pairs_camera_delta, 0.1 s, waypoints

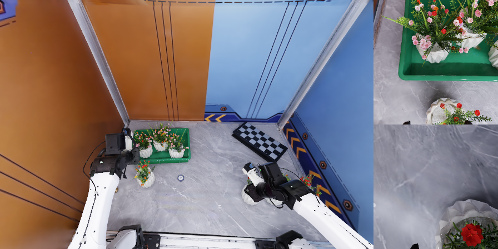R 293 305 716, -24 38 89, 90 -25 35, 32. L -251 136 707, -5 5 100, 100 -5 5, 43. Camera 852, -1 -68 -73

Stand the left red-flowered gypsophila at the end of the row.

R: position x=+10 y=-14 z=-33 rotation rx=+1.0 ry=-0.2 rz=+0.3 grip=+1 | L: position x=-4 y=+43 z=+0 rotation rx=-2.4 ry=-0.8 rz=+2.8 grip=+1
